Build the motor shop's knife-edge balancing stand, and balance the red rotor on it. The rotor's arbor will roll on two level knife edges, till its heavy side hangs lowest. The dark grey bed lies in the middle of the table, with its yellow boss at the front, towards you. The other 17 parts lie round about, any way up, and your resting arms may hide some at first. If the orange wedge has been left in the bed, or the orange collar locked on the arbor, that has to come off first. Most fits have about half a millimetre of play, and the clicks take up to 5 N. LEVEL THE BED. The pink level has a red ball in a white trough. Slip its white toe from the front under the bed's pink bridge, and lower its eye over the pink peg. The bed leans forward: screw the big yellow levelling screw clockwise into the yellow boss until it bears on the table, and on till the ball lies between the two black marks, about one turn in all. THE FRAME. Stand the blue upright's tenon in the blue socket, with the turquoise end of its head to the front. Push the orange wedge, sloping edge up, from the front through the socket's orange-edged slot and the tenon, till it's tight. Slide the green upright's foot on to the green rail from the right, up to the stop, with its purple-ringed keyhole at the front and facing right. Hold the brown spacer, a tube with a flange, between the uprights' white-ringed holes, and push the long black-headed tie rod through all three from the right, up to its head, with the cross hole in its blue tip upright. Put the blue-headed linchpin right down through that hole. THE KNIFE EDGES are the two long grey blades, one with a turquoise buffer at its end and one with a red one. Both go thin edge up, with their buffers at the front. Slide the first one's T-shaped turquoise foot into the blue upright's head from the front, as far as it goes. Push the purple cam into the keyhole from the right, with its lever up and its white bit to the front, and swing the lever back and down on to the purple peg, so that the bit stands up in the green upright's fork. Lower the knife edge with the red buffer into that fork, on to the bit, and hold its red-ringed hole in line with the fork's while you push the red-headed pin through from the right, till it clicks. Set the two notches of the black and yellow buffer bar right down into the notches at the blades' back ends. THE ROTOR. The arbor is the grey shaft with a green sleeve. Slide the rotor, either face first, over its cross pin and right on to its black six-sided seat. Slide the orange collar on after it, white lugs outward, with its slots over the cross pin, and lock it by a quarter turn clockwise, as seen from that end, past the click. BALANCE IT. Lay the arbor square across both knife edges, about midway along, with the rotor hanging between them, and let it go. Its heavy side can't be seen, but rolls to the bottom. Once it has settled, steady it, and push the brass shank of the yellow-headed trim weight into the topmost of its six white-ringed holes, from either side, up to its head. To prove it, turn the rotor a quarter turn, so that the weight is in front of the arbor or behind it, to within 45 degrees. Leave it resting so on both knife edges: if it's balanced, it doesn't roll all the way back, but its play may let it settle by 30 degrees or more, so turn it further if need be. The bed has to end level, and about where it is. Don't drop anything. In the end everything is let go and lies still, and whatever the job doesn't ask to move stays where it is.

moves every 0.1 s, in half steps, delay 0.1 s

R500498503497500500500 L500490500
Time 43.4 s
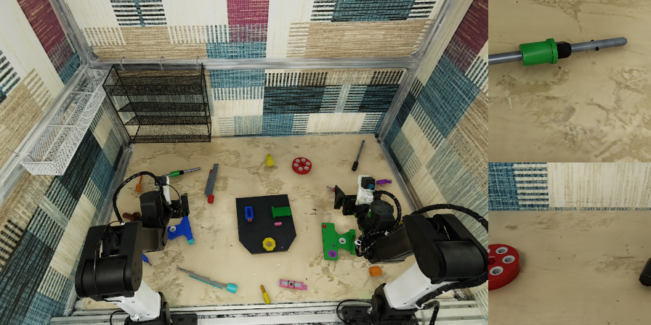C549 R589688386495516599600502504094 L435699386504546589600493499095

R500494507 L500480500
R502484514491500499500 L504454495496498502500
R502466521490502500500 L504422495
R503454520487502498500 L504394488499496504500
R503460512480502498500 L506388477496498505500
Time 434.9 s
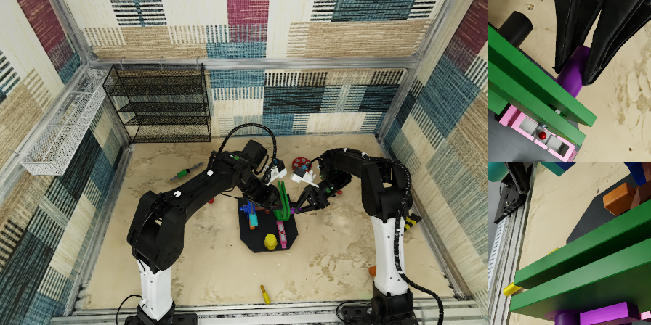C549 R539693364418535455493572569017 L524680362561579494558450435033

R500496497
R500496497
R500498497497502500522
R500500500498500499522
R501498498498500499513
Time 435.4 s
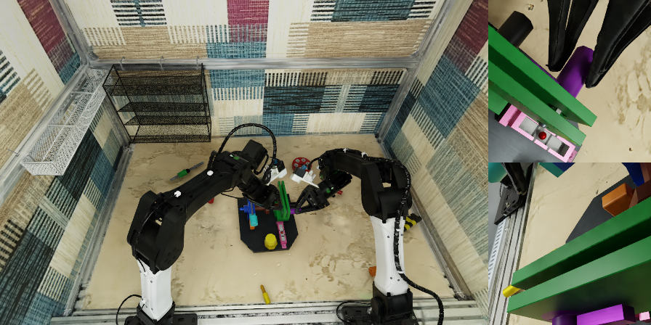C549 R539693365418535455493572569032 L524680362561579494558450435033

R501494498
R502492497
R501490496
R501490496
R501490496
R502490497
R502490497
R501490496
R501490496
R501490496
R502492497
R502492497
R506488499500500500513 L495488506504498505505
R510486503500500500513 L491476516507496510505
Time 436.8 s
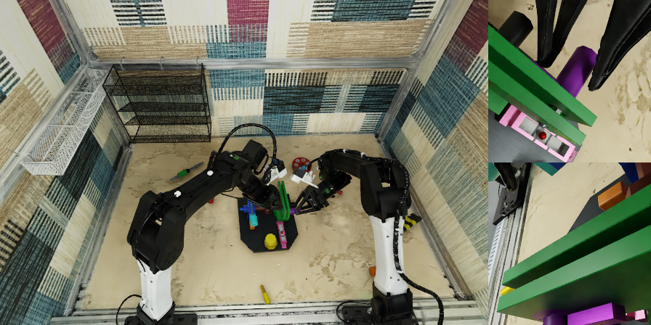C549 R539694365417535455494573568041 L524680362561579494558450435034

R526474516508502499506 L472452529514490525500
R541462529516506499500 L452438539519484538500
R561444542528512495500 L428452542521478552500
R574430548537516492500 L408474539522476562500
R583428555545518488500 L391506538520474571500
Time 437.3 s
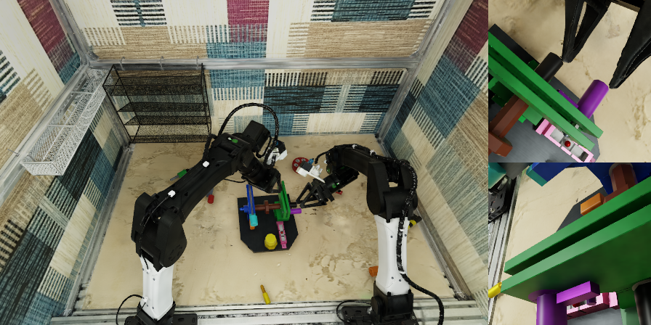C549 R545689371415538465498565576050 L521665371553584511567467433038

R587436560552522486500 L386520539521474574500
R596470565553526481500 L384516542522474575500
R605498573556528477500 L383502546526476573500
R618528583560532472500 L391484555532476568500
R627542587561536470500 L399474558538478564500
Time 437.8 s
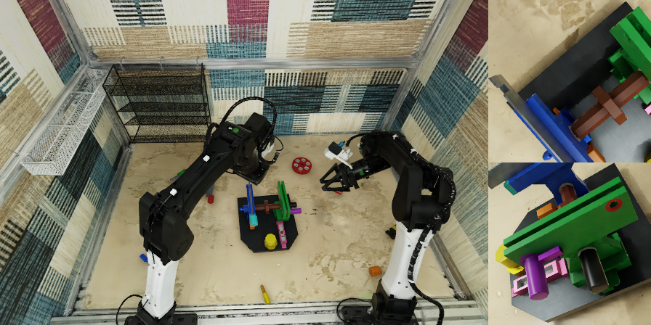C549 R563677380414550492517544588050 L505664380517594529582503443038

R634542584561538467500 L409488555537480559500
R638534585563538464500 L417502551535480555500
R639522581564536462500 L425528532524484549500
R640516576562536461500 L432542520517488544500
R623532569556530467500 L443532508511492535500
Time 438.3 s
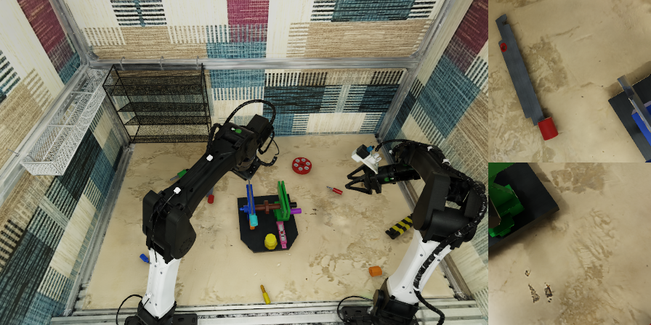C549 R587683387424560525544519588050 L493666388487589544581535454038

R606548564549526469500 L453512503513494527500
R572578554538516475500 L465490504514496518500
R547598548527510480500 L470482501512496514500
R530598541522504484500 L474474498512496511500
R524600535515504486500 L475472497510498510500
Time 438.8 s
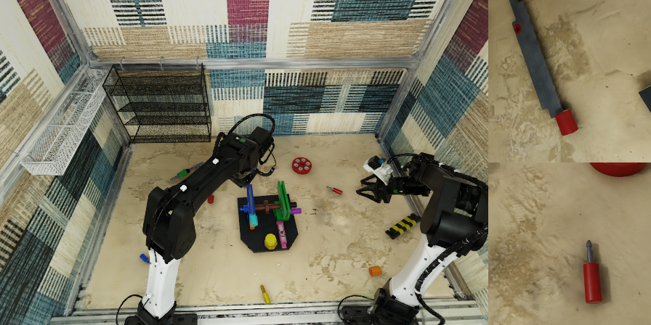C549 R599695388433561541556506583050 L489674388476586545578544456038

R522582528514502488500 L476472495510498510500
R520564527514502488500 L476474495509498509500
R522542531517502487500 L477474494509498509500
R521534530517502487500 L479476495507498507500
R521528530517502487500 L485486497504498505500
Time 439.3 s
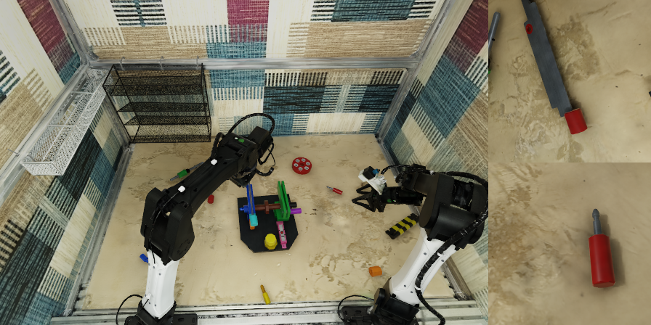C549 R599706387432562540556508582050 L487671388474584547577547458038

R521524530514502488500 L491498499
R521522530514502488500 L495506496
R521522530514502488500 L498508496
R521522530514502488500 L498508496
R521522530514502488500 L500508497
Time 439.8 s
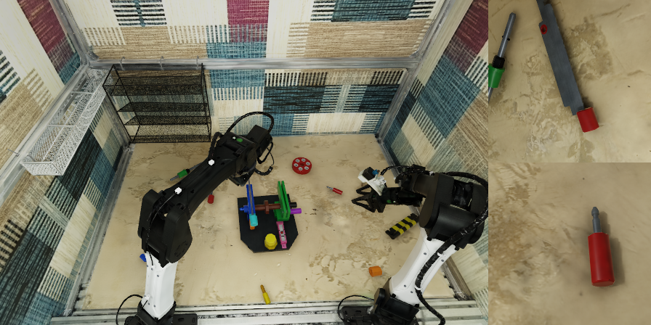C549 R599706387433562541556507582050 L486669388473583549577549459038

R519518528513502489500 L500506497
R516510526513502492500 L500506500
R514502522513502492500 L500506500
R509498519512500494500 L502504501
R508496513508500496500 L502504501
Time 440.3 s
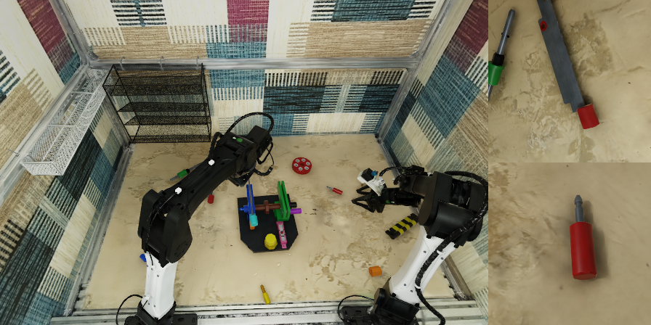C549 R600709390435563543557503582050 L486669388472583548577550459038

R504496508506500499500 L502504501
R501496506 L502504501
R500496503 L502504501
L502504501
L502504501
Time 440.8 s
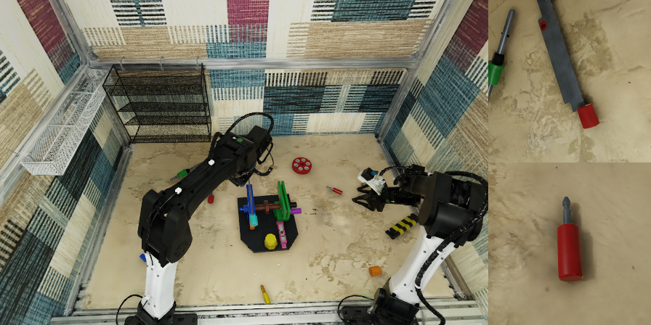C549 R601709391436563545557499582050 L486669388472583548576550459038

L502504501
L499512504496496499500
L494518508493492500500
L485538514484480496500
L477546518479468492500
L464556519473454490500
L455562512470446491500
L457574501470446491500
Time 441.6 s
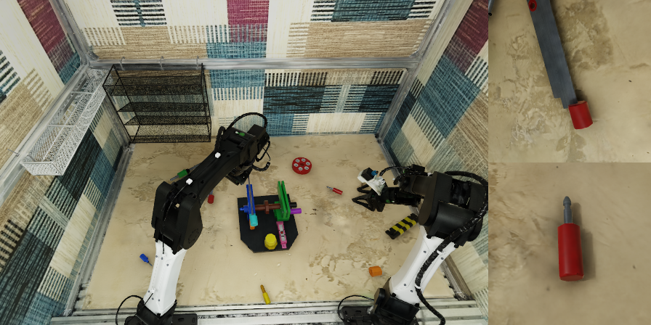C549 R601709391436563545557499582050 L483678392467588534582545465038

L459582492470446491500
L460588484472454495500
L463592483474460496500
L473574486482470497500
L481560486487478498500
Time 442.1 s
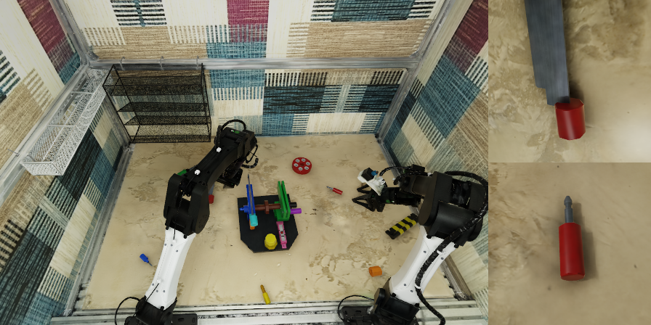C549 R601709391436563545557500582050 L475695393463592510591538482038

L489548492494486498500
L493540503500492497500
L489544505500494497500
L482546504500494497500
L477548498
